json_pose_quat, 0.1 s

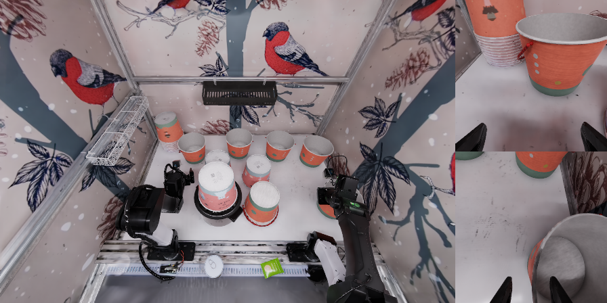R 214 -383 145, 61 -23 -76, -11 -97 20, 36. L 369 312 89, 94 11 -31, 11 -99 -1, 91. Camera -152 55 849, 66 1 -75, 1 -100 0
{"right": {"position": [0.214, -0.383, 0.145], "rotation": [0.114, 0.938, -0.017, 0.326], "gripper": 0.036}, "left": {"position": [0.369, 0.312, 0.089], "rotation": [0.037, -0.809, -0.039, -0.586], "gripper": 0.091}}

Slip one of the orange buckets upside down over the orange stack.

{"right": {"position": [0.224, -0.391, 0.130], "rotation": [0.123, 0.933, -0.028, 0.337]}}
